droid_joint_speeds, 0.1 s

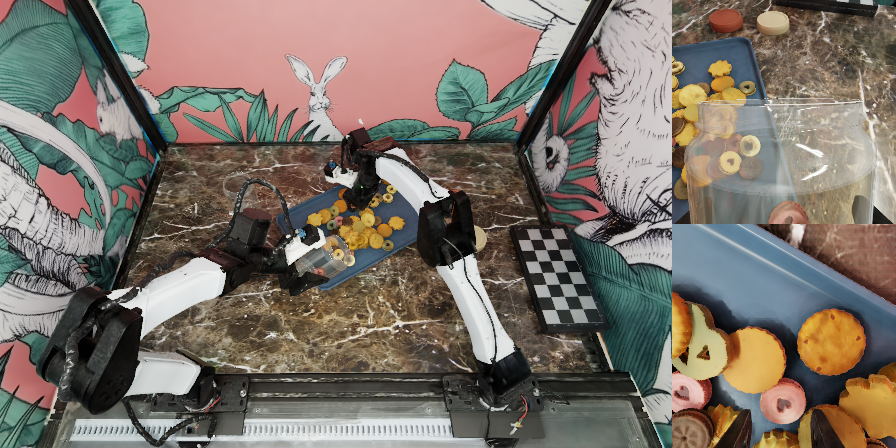R joints 27 151 140 -66 -8 -31, 487 -34 29, 13 22 -97, 85 -53 -1, 37. L joints -26 77 36 -3 38 30, 249 58 128, 21 -82 -53, -96 -26 2, 82. Camera -139 8 871, 55 1 -83, 0 -100 -2

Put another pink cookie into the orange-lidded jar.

[-0.01, 0.06, 0.09, -0.04, -0.01, -0.02, 0.61, 0.00, 0.00, 0.00, 0.00, 0.00, 0.00, 0.56]
